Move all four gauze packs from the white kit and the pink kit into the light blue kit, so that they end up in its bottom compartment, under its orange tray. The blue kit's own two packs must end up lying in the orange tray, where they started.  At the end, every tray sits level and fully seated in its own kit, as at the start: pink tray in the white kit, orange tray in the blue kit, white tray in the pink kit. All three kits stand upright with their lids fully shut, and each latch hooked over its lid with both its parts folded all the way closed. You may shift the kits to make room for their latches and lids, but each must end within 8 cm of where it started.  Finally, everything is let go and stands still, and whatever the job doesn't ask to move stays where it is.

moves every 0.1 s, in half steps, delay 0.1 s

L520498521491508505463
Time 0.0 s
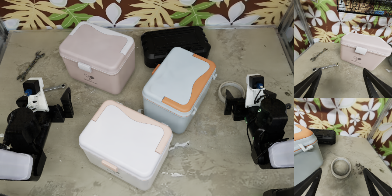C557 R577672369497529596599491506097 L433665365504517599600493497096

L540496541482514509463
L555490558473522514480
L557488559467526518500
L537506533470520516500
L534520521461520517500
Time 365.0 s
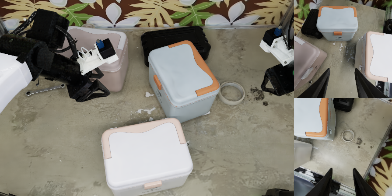C557 R582640350484593532591501542049 L476642353560577522536499407059

hold
hold
hold
hold
hold
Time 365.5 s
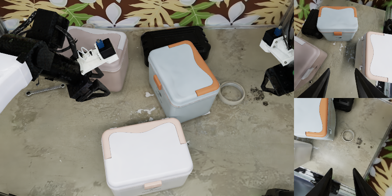C557 R582640350484593532591501542049 L476642353560577522536499407059

done
